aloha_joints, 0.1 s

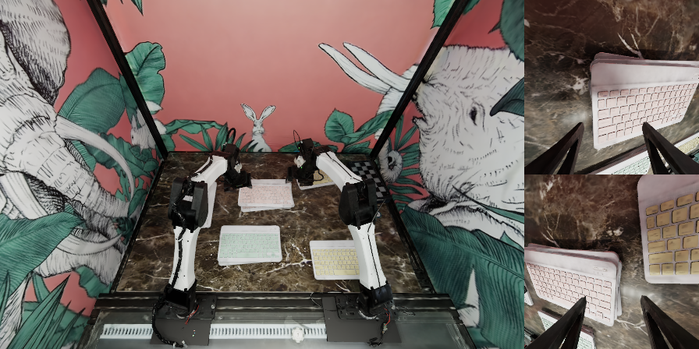R joints 19 139 126 -63 -16 19, 491 -98 68, 15 33 -93, 2 -95 -33, 71. L joints -12 130 108 -56 16 -18, 462 139 60, 13 -33 -94, 3 -94 33, 78. Camera -132 60 869, 64 -1 -77, 0 -100 1
[-0.218, 2.267, 1.889, -0.982, 0.276, -0.315, 0.85, 0.329, 2.419, 2.194, -1.092, -0.273, 0.337, 0.78]

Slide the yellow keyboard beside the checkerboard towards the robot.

[-0.218, 2.265, 1.913, -1.000, 0.282, -0.313, 0.85, 0.273, 2.360, 2.127, -0.979, -0.206, 0.221, 0.78]
